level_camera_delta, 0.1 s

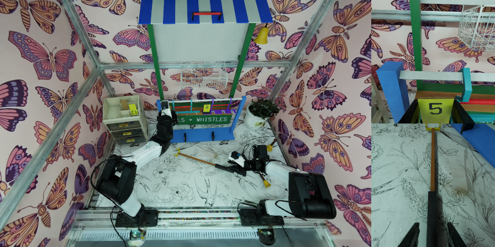R 245 834 368, -76 59 28, 34 -1 94, 30. L -101 607 595, -5 4 100, 100 -4 5, 35. Camera 903, -1 78 63, 100 1 0

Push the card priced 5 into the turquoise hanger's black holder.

R500500500500500500500 L500502502499500500498
